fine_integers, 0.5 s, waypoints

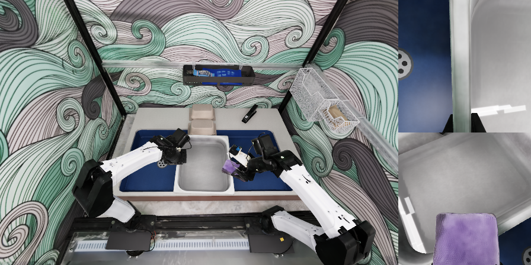R 195 -154 193, 24 51 -82, 88 -47 -3, 53. L 267 111 135, 32 -14 -94, 1 -99 15, 13. Camera -142 21 857, 63 -1 -77, 2 -100 2
19480,-15363,19262,-23370,-13961,-7006,5257,26673,11130,13504,29563,443,4790,1350

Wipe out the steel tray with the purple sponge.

19356,-7364,20262,-20565,-16603,-7046,1208,26620,11186,13305,29654,313,4760,0
